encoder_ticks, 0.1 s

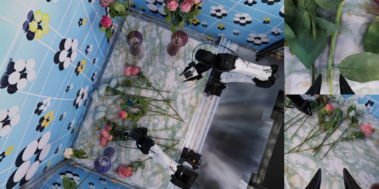R joints 5 55 56 -52 -32 -33, 242 -193 235, 49 58 -65, 77 -64 1, 35. L joints -13 103 62 -32 2 -31, 362 212 26, 27 -10 -96, 27 -94 18, 29. Camera 405 40 1210, 2 -6 -100, -93 -36 0
2108,2672,2689,1461,1681,1669,35,1900,3218,2753,1684,2074,1695,29

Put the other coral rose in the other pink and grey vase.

2203,2717,2708,1490,1758,1767,36,1901,3182,2767,1632,2072,1697,30
